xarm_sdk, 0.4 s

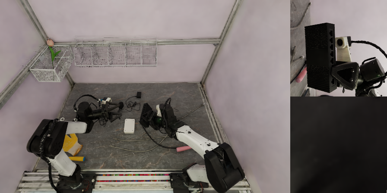R 302 -75 151, 47 71 -52, -14 -52 -84, 66. L 338 91 192, 22 -98 -1, 2 0 100, 91. Camera -121 -73 878, 64 0 -77, 0 -100 -1
right.set_servo_cartesian([301.7, -74.7, 150.9, -122.0, -8.3, -28.2])
right.set_gripper_position(611)
left.set_servo_cartesian([337.6, 90.5, 191.7, 90.4, 1.0, 12.4])
left.set_gripper_position(836)

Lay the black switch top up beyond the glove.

right.set_servo_cartesian([301.1, -18.0, 195.4, -93.5, 1.1, -15.2])
right.set_gripper_position(230)
left.set_servo_cartesian([338.1, 90.5, 192.5, 90.3, 0.9, 12.4])
left.set_gripper_position(850)
